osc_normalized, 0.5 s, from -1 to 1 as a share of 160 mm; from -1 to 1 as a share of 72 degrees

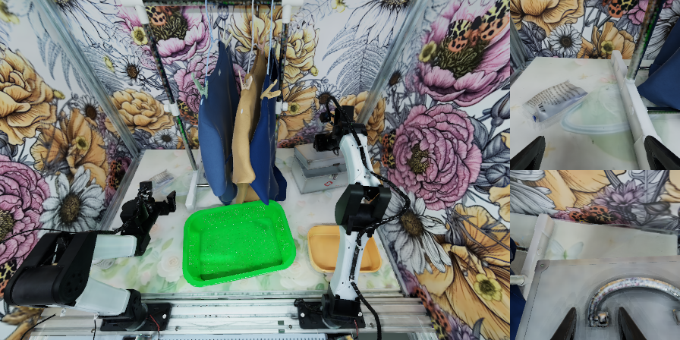R 570 -345 208, 61 12 -78, 17 -99 -2, 39. L 397 305 107, 96 -3 -27, -2 -100 3, 93. Camera -64 -64 795, 65 -1 -76, -1 -100 0

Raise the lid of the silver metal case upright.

[-0.679, -0.129, 0.303, 0.476, -0.225, -0.280, -0.33, 0.000, 0.000, 0.000, 0.000, 0.000, 0.000, -1.00]
